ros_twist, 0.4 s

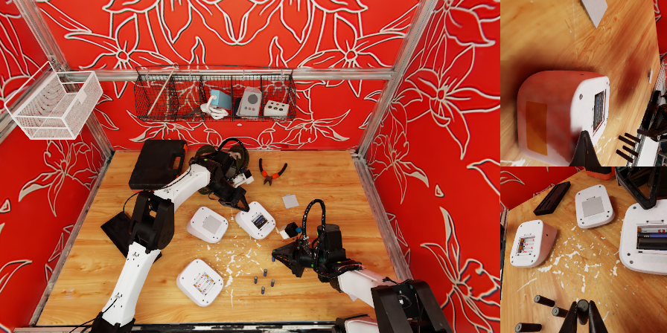R 231 -130 82, 31 85 -43, 84 -45 -30, 9. L 407 -34 66, -22 -68 -70, -50 -54 68, 0. Camera -110 -45 873, 67 0 -75, 0 -100 0

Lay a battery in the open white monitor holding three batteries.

right_twist: {linear: {x: 0.060, y: 0.015, z: 0.011}, angular: {x: -0.06, y: 0.55, z: -0.43}}
right_gripper: {position: 0.000}
left_twist: {linear: {x: 0.000, y: 0.000, z: 0.000}, angular: {x: 0.00, y: 0.00, z: 0.00}}
left_gripper: {position: 0.000}
